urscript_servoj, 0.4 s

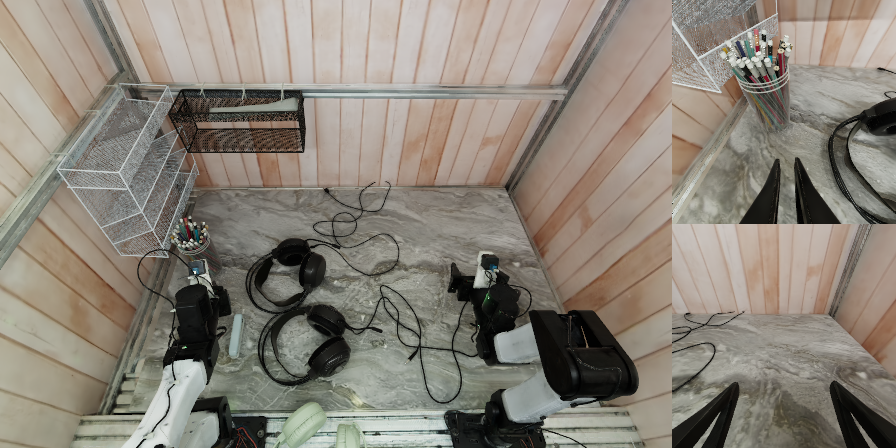R joints 0 91 11 68 3 -2, 364 -318 98, 97 -7 -21, -6 -100 3, 94. L joints 6 52 17 8 -7 0, 305 359 120, 86 22 -46, 22 -97 -4, 15. Camera -108 55 889, 62 -1 -79, -1 -100 0
servoj([-0.0066, 1.5829, 0.1978, 1.1821, 0.0571, -0.0293]) # right
rq_move(0) # right
servoj([0.1133, 0.9068, 0.2977, 0.1351, -0.1174, -0.0085]) # left
rq_move(215) # left

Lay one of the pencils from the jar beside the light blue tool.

servoj([0.1389, 1.1543, 0.3008, 0.6983, -0.2019, -0.0274]) # left
rq_move(216) # left
